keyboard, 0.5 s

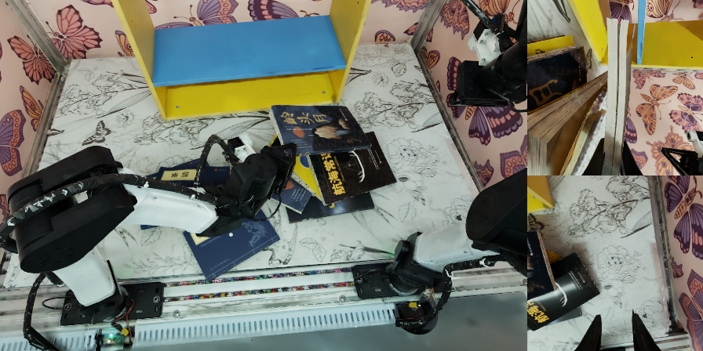R 382 464 423, 3 93 36, 100 0 -8, 27. L 60 580 388, 52 25 82, 16 -97 19, 13. Camera 710, 0 87 49, 100 0 0

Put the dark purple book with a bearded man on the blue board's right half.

L> a43 r4 w29 x13
